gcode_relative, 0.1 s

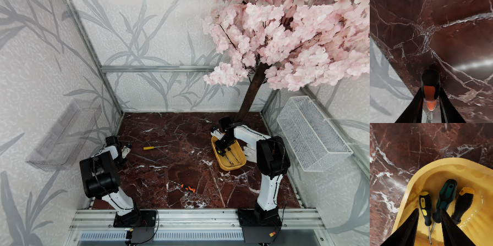R 387 -166 49, 12 17 -98, 58 -81 -7, 39. L 288 469 23, 14 28 -95, -41 -86 -31, 29. Camera -115 59 900, 64 0 -77, 0 -100 0

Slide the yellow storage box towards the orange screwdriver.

T1 G91 G1 X-3.0 Y-1.8 Z4.7 A0.2 B0.0 C-1.8 S39.7
T2 G91 G1 X0.0 Y0.0 Z0.0 A0.0 B0.0 C0.0 S0.0
